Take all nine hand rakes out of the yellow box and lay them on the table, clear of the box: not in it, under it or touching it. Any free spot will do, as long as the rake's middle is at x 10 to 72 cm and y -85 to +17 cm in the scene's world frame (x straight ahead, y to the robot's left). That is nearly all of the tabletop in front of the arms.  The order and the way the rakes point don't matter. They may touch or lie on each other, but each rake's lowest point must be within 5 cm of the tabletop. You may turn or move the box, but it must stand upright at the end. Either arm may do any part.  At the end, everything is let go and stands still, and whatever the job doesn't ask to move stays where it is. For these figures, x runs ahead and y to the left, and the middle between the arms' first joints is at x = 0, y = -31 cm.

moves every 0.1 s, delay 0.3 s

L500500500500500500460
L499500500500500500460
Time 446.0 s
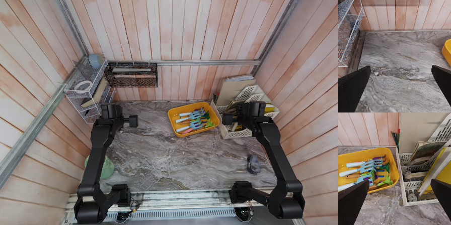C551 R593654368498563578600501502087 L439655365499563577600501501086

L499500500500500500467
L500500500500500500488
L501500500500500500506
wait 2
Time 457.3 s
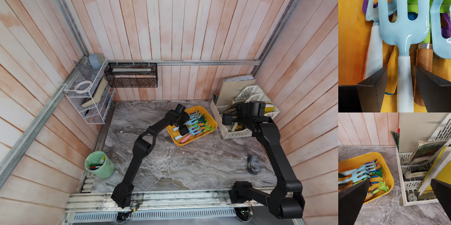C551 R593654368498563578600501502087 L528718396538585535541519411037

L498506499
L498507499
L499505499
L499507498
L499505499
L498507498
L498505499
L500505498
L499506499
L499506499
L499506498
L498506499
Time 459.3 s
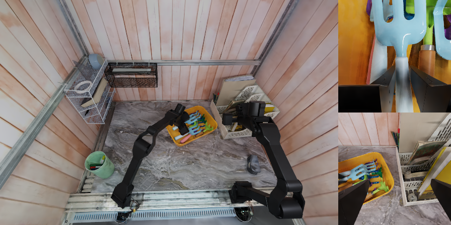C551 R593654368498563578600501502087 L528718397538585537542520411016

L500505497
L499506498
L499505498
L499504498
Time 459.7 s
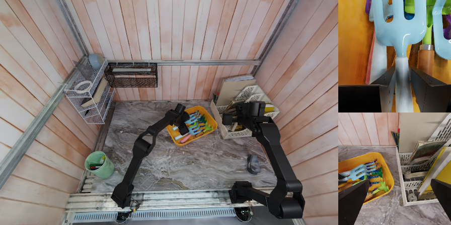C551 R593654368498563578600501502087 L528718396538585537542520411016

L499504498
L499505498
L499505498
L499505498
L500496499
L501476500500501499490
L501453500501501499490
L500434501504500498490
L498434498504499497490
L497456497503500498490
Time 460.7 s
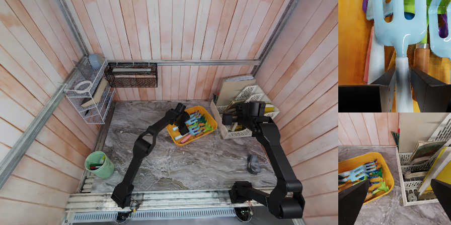C551 R593654368498563578600501502087 L528712395537586534541517410016

L499481498
L500495500
L500497501
L500498500
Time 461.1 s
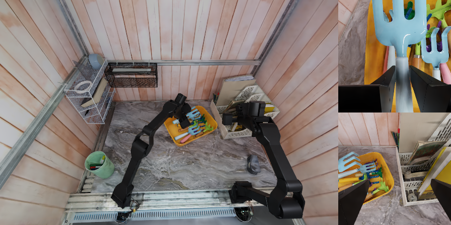C551 R593654368498563578600501502087 L528693395539584537542520411016

L500497501
L500497501
hold
hold
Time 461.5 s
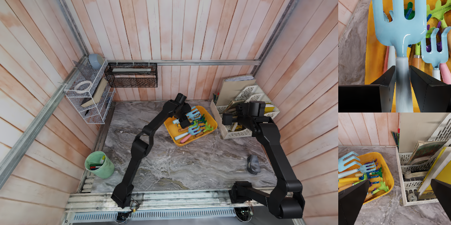C551 R593654368498563578600501502087 L528693395539584537542520411016

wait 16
L490503507499496500490
L463514526498486501490
L425527547496472502490
L388539559494460502490
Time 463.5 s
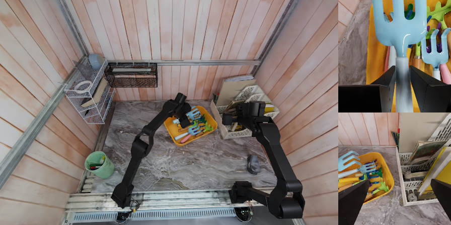C551 R593654368498563578600501502087 L527693396539584538542520412016

L361545557493454502490
L349546543494451501490
L349543525495452501490
L364539507496457501490
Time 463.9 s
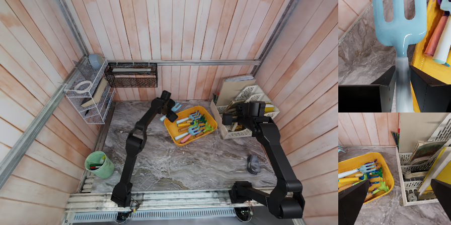C551 R593654368498563578600501502087 L486706416516587546579517441016

L392530496497466501490
L434519493498479500490
L475508496499492500490
L497503499
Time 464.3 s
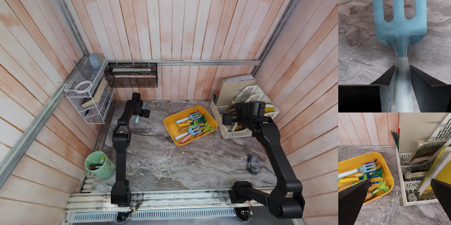C551 R593654368498563578600501502087 L430721420486590541598517496016

L502502500
hold
L500502499
hold
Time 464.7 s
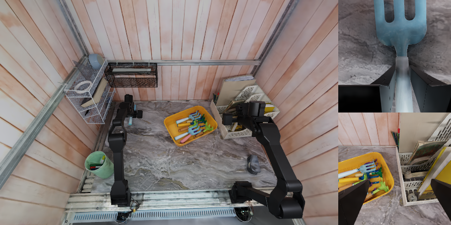C551 R593654368498563578600501502087 L425723419483590540598518503016

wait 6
L500501499500500500516
L500499500500500500516
L502493500500500500515
L504486500
L506484500
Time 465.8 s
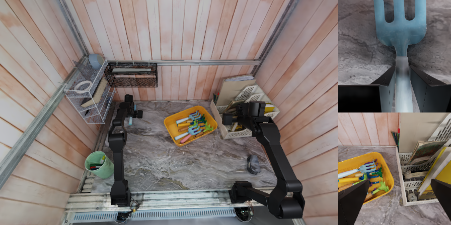C551 R593654368498563578600501502087 L425724419483590539598518503034

L507483500
L505484500
L506483500
L506483500
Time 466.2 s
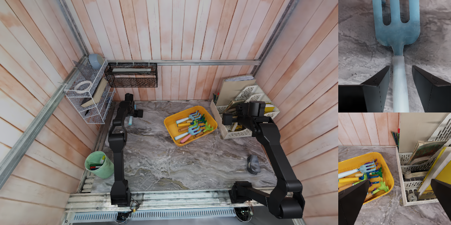C551 R593654368498563578600501502087 L426719419483590539598518502031

L506485500
L503490501
L501496501
L500498501
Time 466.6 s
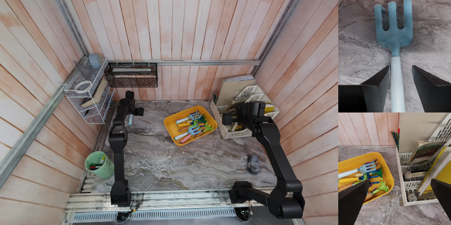C551 R593654368498563578600501502087 L429713419483590539598518502031

hold
hold
hold
hold
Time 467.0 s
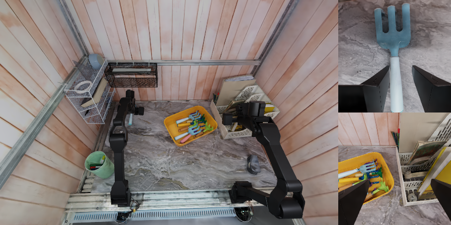C551 R593654368498563578600501502087 L429712419483590540598518502031

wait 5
L511498501501504500500
L540493502502514501500
L580489500502528503500
L614484492503540504500
L632480480506547504500
L638480465507550505500
L631481453508549505500
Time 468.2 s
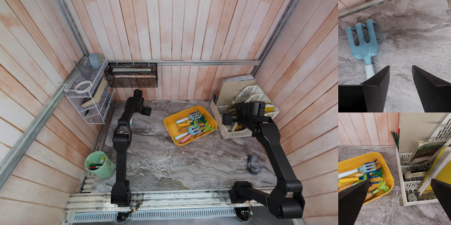C551 R593654368498563578600501502087 L457708419495588546593521470031

L613482446508544504500
L584485452507535503500
L550491467504521502500
L519498486502508501500
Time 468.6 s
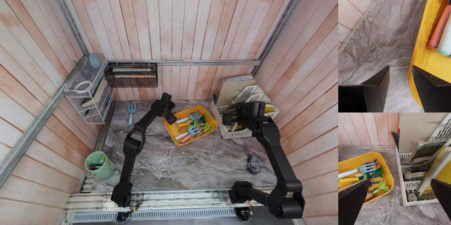C551 R593654368498563578600501502087 L510699403524584549553531421031

L502501498
L499502501
hold
hold
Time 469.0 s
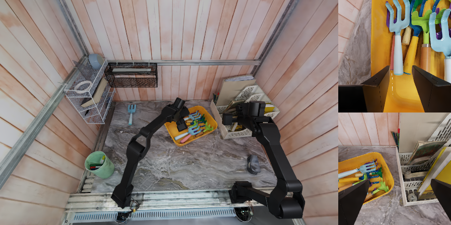C551 R593654368498563578600501502087 L523697395532582547538535414031

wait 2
L503505504499501499500
L512520515498501497500
L521537526497501496500
L524550530496501495500
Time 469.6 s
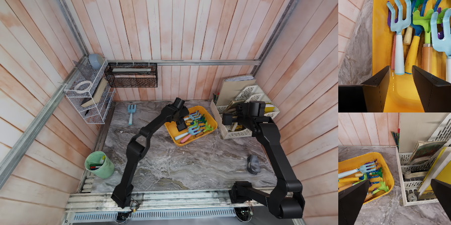C551 R593654368498563578600501502087 L523697396532582547538535414031

L520548526496501495500
L512535517497501497500
L505514507
L501501502
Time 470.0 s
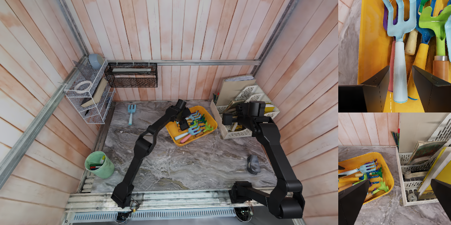C551 R593654368498563578600501502087 L531715406538582542539528412031

hold
hold
hold
hold
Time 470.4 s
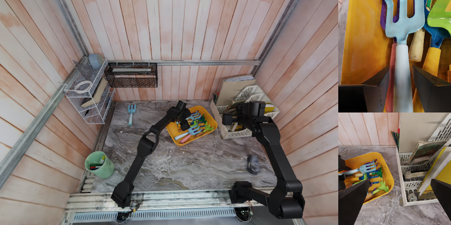C551 R593654368498563578600501502087 L532719408539582542539527412031

L500502501
hold
hold
hold
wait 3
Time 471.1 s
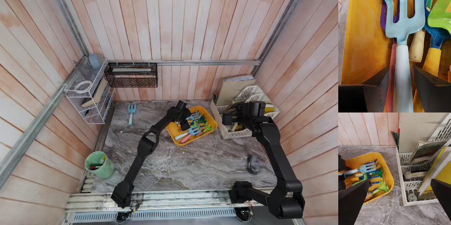C551 R593654368498563578600501502087 L532719408539582542539527412031

L500500499500500500469
L500500499500500500469
L500501499500500500482
L500501499500500500484
L500502499499500500484
L500501499500500500484
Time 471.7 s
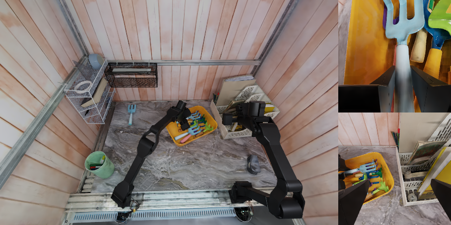C551 R593654368498563578600501502087 L532718408539582542539527412017

hold
hold
hold
hold
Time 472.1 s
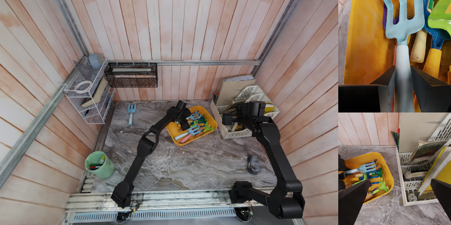C551 R593654368498563578600501502087 L532718408539581543539527412017

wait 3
L500480501502500498490
L500444500507500495490
L500431499509500494490
L499454502507500495490
L499486501503500498490
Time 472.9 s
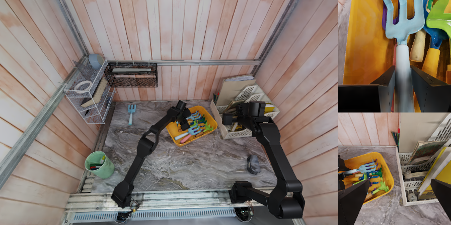C551 R593654368498563578600501502087 L532713407540581543539527412017

hold
L500495501
L501494502
L500493502
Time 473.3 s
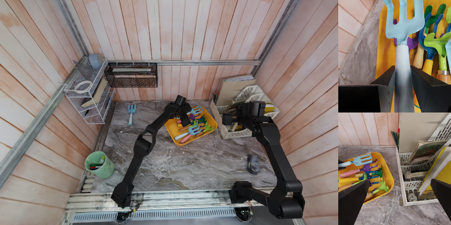C551 R593654368498563578600501502087 L532702407544576548540531414017

L500495501
hold
hold
hold
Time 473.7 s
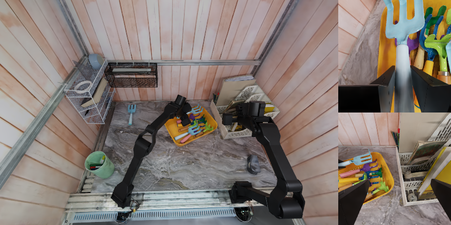C551 R593654368498563578600501502087 L532700408544575548540531414017

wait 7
L491502504499496500490
L467502516497486500490
L434504528495472500490
L404504535494461500490
L384504532494454500490
L377503523495451499490
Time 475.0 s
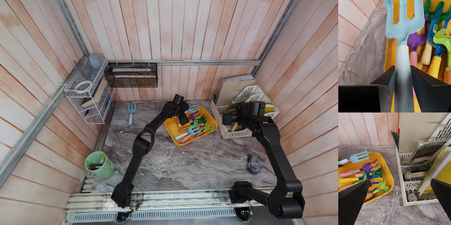C551 R593654368498563578600501502087 L520701413535577553555529422017

L378501513497451498490
L391499503499457499490
L415500496500466500490
L448501494500480500490
